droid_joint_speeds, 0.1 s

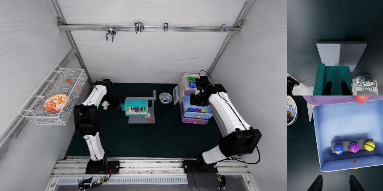R joints 6 88 90 -72 10 17, 340 -297 234, 36 -13 -92, -23 -97 5, 40. L joints -2 110 97 -76 24 -92, 364 228 144, -1 -42 -91, 100 0 -1, 10. Camera -125 64 865, 64 -2 -76, -1 -100 1

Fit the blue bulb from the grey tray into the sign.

[-0.17, 0.27, -0.09, 0.23, -0.18, -0.28, 0.55, 0.00, 0.00, 0.00, 0.00, 0.00, 0.00, 1.00]
